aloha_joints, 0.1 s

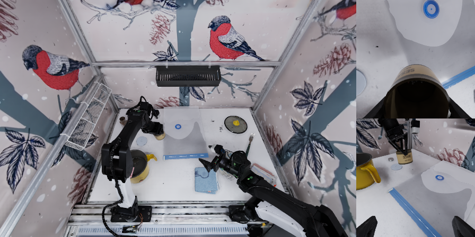R joints 33 53 19 22 -15 -5, 249 -85 184, 63 74 -23, 77 -64 1, 90. L joints -8 109 97 -61 18 5, 413 192 151, 22 -33 -92, -29 -92 26, 69. Camera -98 64 897, 64 0 -77, -1 -100 0
[-0.135, 1.902, 1.690, -1.061, 0.318, 0.079, 0.76, 0.577, 0.934, 0.324, 0.380, -0.270, -0.084, 1.00]

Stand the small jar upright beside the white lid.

[-0.063, 2.135, 1.978, -1.166, 0.093, -0.059, 0.31, 0.568, 0.932, 0.322, 0.271, -0.242, -0.091, 1.00]
